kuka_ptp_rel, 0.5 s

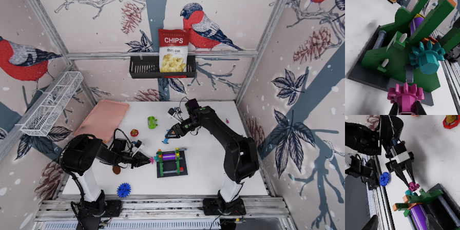R joints 21 99 85 -57 -54 -18, 293 -41 222, -13 83 -55, 70 -32 -64, 47. L joints -12 107 28 25 72 20, 232 87 47, -5 -97 -26, -84 -10 54, 18. Camera -127 -58 881, 64 0 -77, -1 -100 -1

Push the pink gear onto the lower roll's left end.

R: GRIP(47.5)
L: PTP_REL {A1 0.09, A2 -0.24, A3 0.30, A4 -1.15, A5 0.17, A6 1.13}
L: GRIP(0.0)
